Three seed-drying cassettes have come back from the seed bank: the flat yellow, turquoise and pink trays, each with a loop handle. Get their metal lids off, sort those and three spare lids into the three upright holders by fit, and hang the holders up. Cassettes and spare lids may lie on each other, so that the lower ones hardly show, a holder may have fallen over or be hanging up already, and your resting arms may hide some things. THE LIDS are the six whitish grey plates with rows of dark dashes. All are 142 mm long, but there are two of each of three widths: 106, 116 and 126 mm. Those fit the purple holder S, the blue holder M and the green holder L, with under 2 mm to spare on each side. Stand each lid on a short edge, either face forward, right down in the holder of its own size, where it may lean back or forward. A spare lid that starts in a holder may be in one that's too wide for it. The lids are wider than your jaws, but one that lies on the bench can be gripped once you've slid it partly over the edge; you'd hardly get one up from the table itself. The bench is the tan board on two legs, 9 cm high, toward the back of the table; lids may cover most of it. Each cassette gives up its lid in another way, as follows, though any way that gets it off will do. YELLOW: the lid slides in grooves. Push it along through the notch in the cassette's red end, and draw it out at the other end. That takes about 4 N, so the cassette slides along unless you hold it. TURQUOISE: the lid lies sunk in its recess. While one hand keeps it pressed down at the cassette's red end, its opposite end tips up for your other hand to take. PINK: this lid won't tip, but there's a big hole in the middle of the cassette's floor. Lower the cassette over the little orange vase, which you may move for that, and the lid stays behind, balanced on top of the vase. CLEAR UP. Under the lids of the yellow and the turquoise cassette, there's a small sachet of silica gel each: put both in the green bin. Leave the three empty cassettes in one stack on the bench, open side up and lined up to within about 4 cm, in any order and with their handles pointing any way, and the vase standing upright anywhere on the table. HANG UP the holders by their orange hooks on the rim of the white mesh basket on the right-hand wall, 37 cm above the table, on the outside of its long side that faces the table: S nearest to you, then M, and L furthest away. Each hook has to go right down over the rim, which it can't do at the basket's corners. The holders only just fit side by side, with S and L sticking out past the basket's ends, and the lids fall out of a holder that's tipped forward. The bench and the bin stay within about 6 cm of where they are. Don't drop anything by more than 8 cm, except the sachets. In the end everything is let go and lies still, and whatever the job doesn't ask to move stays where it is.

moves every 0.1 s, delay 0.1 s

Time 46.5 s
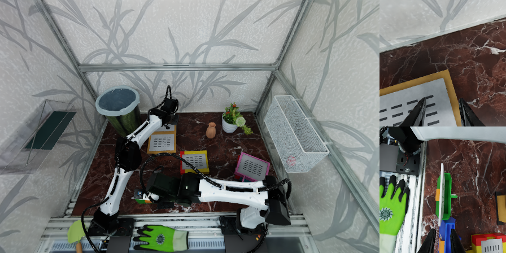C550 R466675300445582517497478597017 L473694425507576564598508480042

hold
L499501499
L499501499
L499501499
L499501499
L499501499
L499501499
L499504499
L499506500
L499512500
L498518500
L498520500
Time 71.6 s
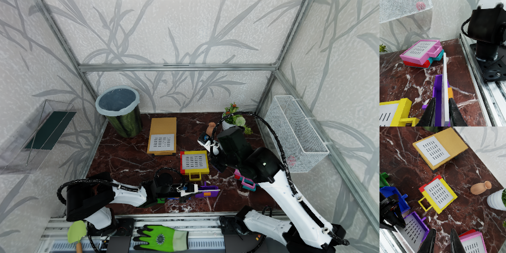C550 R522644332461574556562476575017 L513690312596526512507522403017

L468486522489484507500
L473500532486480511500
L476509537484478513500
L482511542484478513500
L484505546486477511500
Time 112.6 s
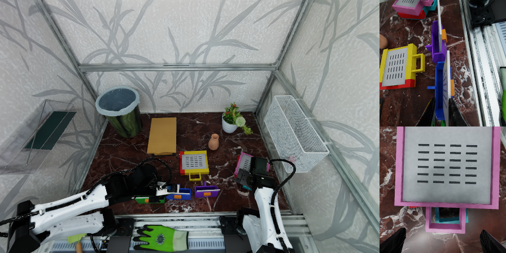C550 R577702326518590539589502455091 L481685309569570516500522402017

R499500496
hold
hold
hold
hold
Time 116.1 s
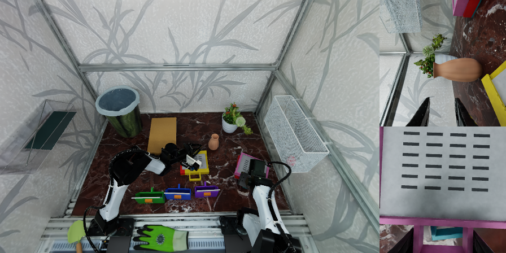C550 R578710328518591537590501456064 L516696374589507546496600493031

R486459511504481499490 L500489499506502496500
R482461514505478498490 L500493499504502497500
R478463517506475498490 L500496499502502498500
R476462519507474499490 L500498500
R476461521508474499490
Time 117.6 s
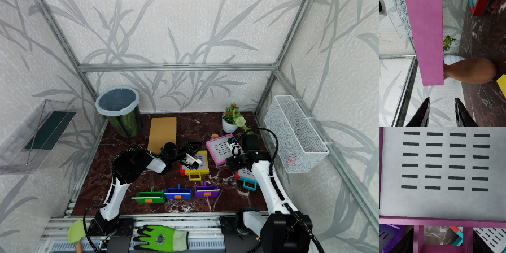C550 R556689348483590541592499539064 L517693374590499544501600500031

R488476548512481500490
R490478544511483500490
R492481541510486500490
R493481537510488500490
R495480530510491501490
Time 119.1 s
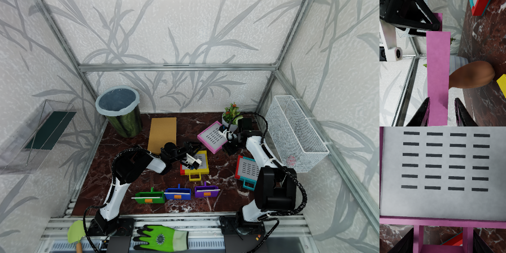C550 R553691371473588539576495565064 L517693374590499544501600500031

R500486507503500500490
R500486507503500501490
R500486507503500500490
R500487507503500500490
R500490505
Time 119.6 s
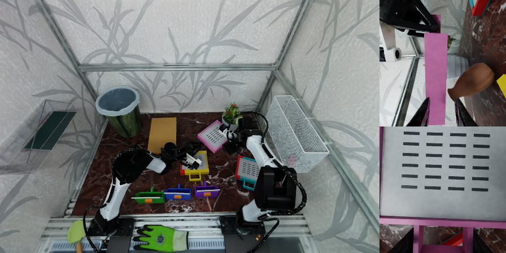C550 R553689372473588540576494565064 L517693374590499544501600500031

R500495502
hold
hold
hold
hold
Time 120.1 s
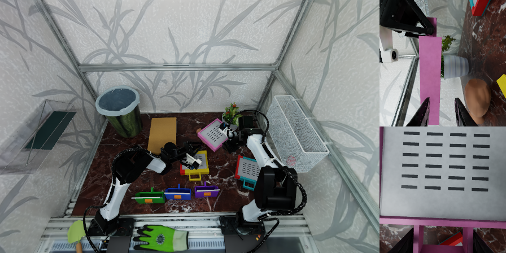C550 R553688372473587541576493565064 L517693374590499544501600500031

hold
R499492495500504504490
R499485490499509507490
R501474473500515509490
R503463459501520509490
R505471449500520508490
R507488446497519506490
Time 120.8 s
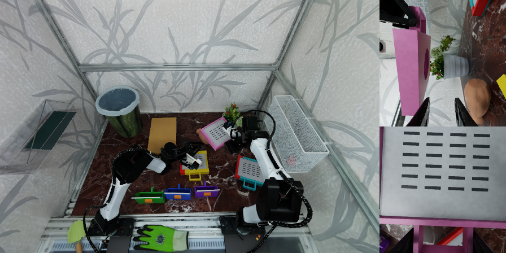C550 R554678366474584547584496554064 L517693374590499544501600500031

R509507448493518505490
R514520452491519504490
R519524456493521502490
R519522466495518501490
R522525471496519500490
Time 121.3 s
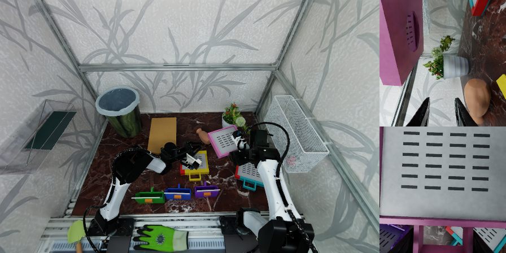C550 R558678348480584550594502535064 L517693374590500544501600500031

R526528475496521500490
R522526481496518499490
R524526484497519499490
R526526485498520499490
R524523487499518498490
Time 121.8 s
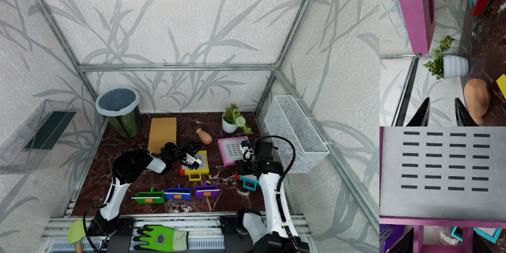C550 R566686338490587548599504513064 L517693374590500544501600500031

R525525487499519498490
R525525489500519498490
R523523490500517498490
R522522490499517498490
R518519494500514497490
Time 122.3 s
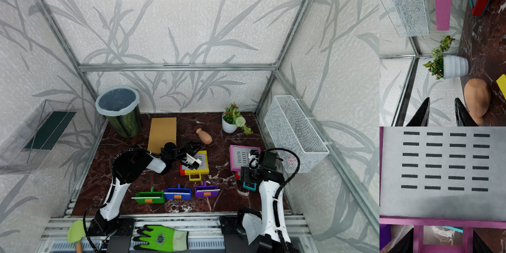C550 R575695332501589545599504490064 L517693374590500544501600500031

R518519494500514497490
R515518494500513497490
R513514496501510498490
R511512497501508498490
R509512498501507498490
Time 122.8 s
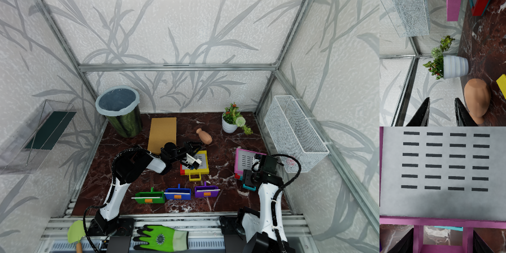C550 R579700329507590543597503477064 L517693374590500544501600500031

R507513498501506498490
R507514497501506498490
R508513496500506498490
R508511497500506498490
R506509499501505498490
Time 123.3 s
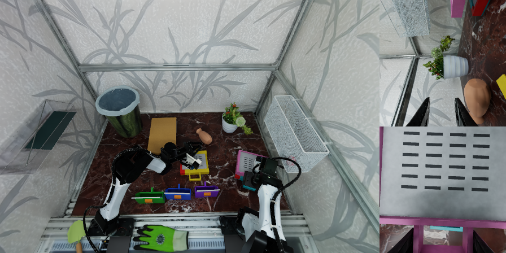C550 R581703328509590542596503472064 L517693374590500544501600500031

R505508499501504498490
R504507499500503498490
R504506499500503498490
R504506499501502498490
R504506499501502498490
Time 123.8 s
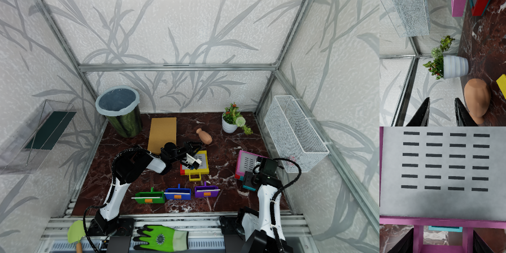C550 R581704328510590542595503470064 L517693374590500544501600500031

R503505499
R503502500
R502500501
hold
hold
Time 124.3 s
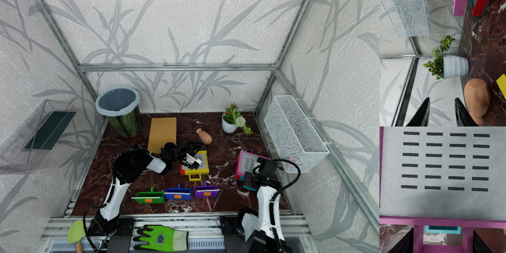C550 R582705328513590542595502468064 L517693374590500544501600500031

hold
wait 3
R500503500 L497494499498498502500
R500507501 L495488499496497504500
R500512502 L490474495493497507500
R500516502 L484457490491496508500
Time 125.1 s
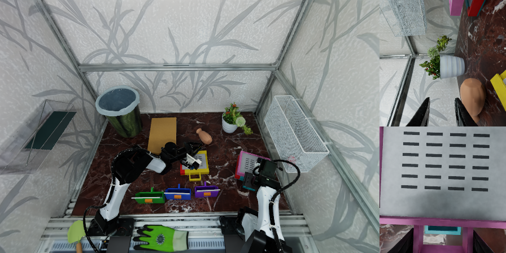C550 R582707327513590542595502468064 L517694374590504544497600496031

R501513503 L485460490493496506500
R501510504 L485470490493497507500
R501508505 L485489489490497509500
R501506504 L487502491490497509500
R500505502 L490501493494498506500
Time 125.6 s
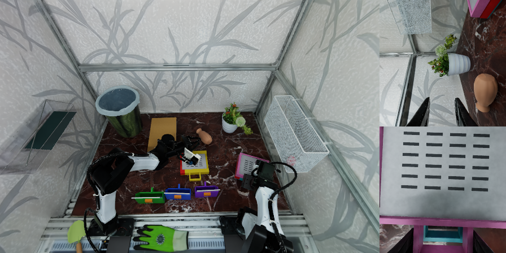C550 R582711327512590542595502468064 L514679372588511545493599491031

R499503501499500499529 L492502495496498504500
R499503500499499500529 L494503496497499503500
R499503499498500500519 L494499496
R497505497497499501500 L495495497
R496505496496499501500 L495494497
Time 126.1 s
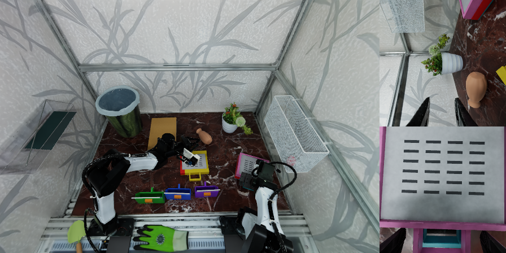C550 R583711329515588544594501467091 L512680371587519545487598484031

R496505496497499501500 L497494498
R496498494497499501500 L498497499
R496492492497499501500
R495479490
R496465491
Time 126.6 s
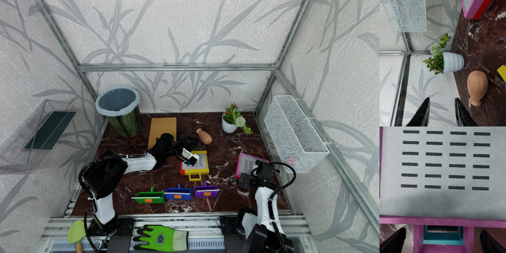C550 R582712327513590542595501467091 L511679370587518546487598485031

R492461504500495500500
R487467513498491501500
R479481523496488502500
R477490529496487502500
R477493534497487501500
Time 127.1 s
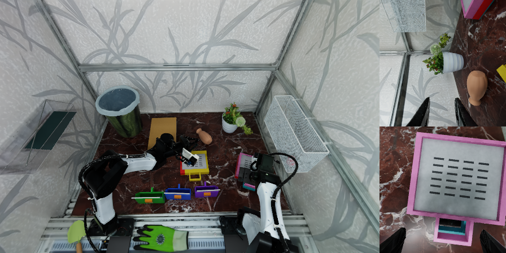C550 R577701332509590542598501478091 L511679370587518546487598485031

R487491526500492500500
R488487532504492500500
R485486536504491500500
R478488543503488500500
R483488536504491500500
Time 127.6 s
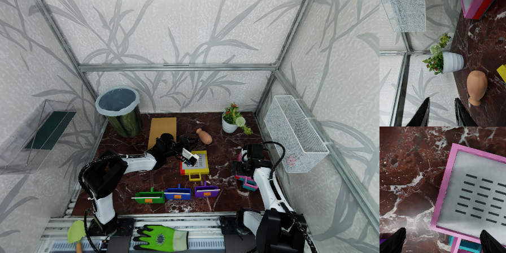C550 R569701342501593538600502493091 L511679370587518546487598485031

R483488535504492500500
R481489536504491500500
R476490543503488501500
R482490534503491501500
R481490534504491501500
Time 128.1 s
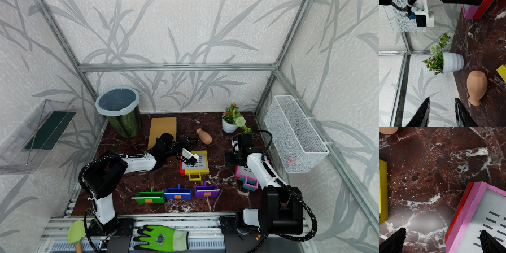C550 R561701355496593537600502506091 L511679370587518546487598485031

R477491535503489501500
R472492541503487501500
R478493532503489501500
R478493531503489501500
R476493532502489501500
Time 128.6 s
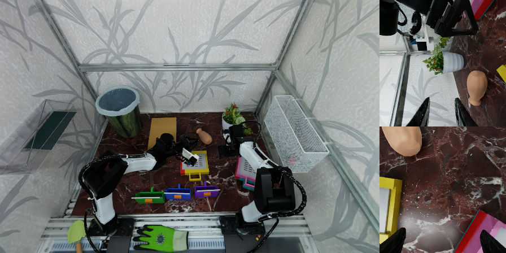C550 R554700367492592537598501517091 L511679370587518546487598485031

R470494539502487501500
R467496539502486501500
R468497537501485501500
R469497537501485501500
R477496526501489502500
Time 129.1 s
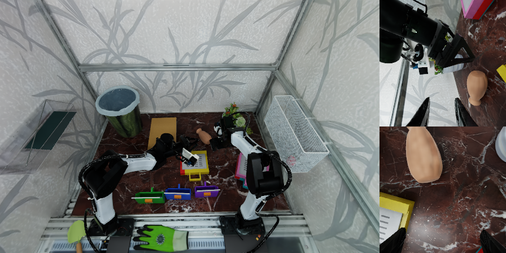C550 R543701381487592537595500531091 L511679370587518546487598485031

R477498523500488501500
R477500522500488501500
R475501526500488501500
R477502521499489501500
R483501512499491501500
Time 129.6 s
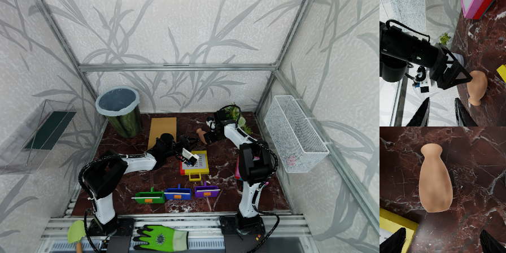C550 R535702393483591538591500542091 L511679370587518546487598485031

R486500510499492501500
R488501508499493501500
R488501510499494501500
R488502508498494501500
R489502506498495501500
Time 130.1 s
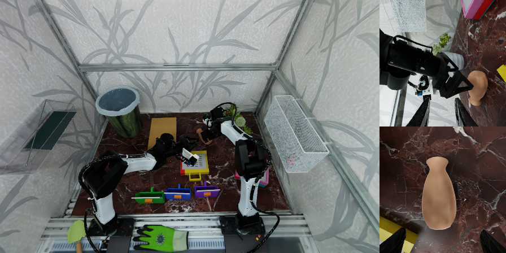C550 R532703398481591537588499547091 L511679370587518546487598485031

R489501506499495502500
R490501505499495502500
R490501506499495501500
R491500505499495501500
R492499502499496501500
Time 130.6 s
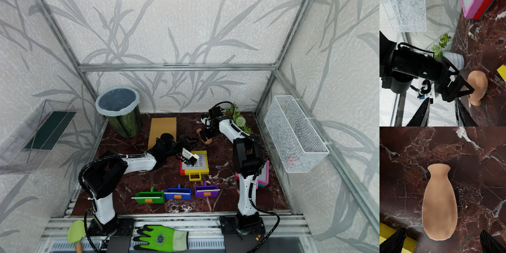C550 R530704401480591536587499550091 L511679370587518546487598485031

R494499499498496501500
R495499499498497502500
R494498499499497502500
R495499499499497502500
R496499500
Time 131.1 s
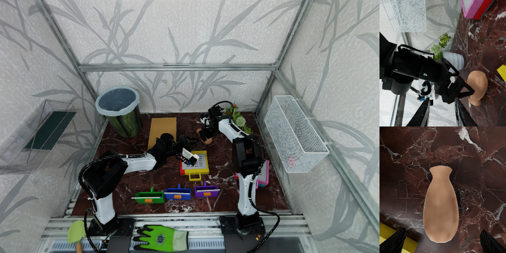C550 R529704401479591536586499551091 L511679370587518546487598485031

R497499500
R498500500
hold
hold
hold
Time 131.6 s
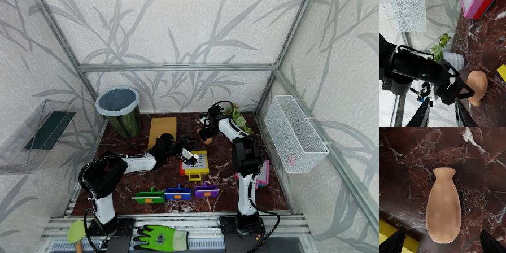C550 R528704401478591535585501553091 L511679370587518546487598485031

hold
R499503502 L492495503500497500500
R498505504 L484491506499495500500
R497509505 L473482510499492501500
R497512507502501500500 L466472512499491501500
R496513508 L463468511499490501500
R497509508503501501500 L474480506498493501500
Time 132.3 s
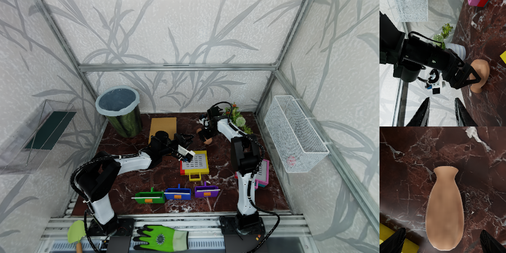C550 R527707401478592533585501553091 L503673374583518553489598485031

R498511506 L474488504496494502500
R499514506 L471493505495493503500
R498517506 L463487507495491503500
R498515504 L471486505496493502500
R498514505 L472484504496493501500
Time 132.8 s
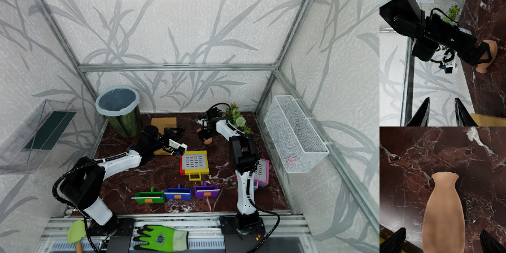C550 R526711404477591534584501554091 L491665378577518561490598484031

R497514505 L471486504495493502500
R497516506 L465483506495492502500
R498513505 L472483504496493501500
R498510504 L473480504497493501500
R499507504 L472478505497493501500
